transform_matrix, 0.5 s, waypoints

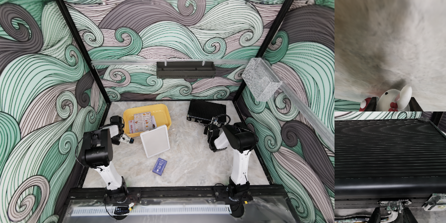R 450 -283 32, 89 -26 -37, -28 -96 -1, 27. L 341 417 25, 21 37 -91, -97 17 -15, 36. Camera -135 60 891, 65 -1 -76, -1 -100 0
right matrix: 0.350 -0.283 0.893 0.450 -0.115 -0.959 -0.258 -0.283 0.930 -0.012 -0.369 0.032; gripper: 0.027
left matrix: -0.097 -0.974 0.207 0.341 -0.913 0.169 0.370 0.417 -0.396 -0.153 -0.906 0.025; gripper: 0.036

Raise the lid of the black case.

right matrix: 0.373 -0.271 0.887 0.449 -0.107 -0.962 -0.249 -0.284 0.922 -0.002 -0.388 0.028; gripper: 0.026
left matrix: -0.081 -0.974 0.211 0.338 -0.919 0.155 0.363 0.420 -0.387 -0.164 -0.908 0.032; gripper: 0.000
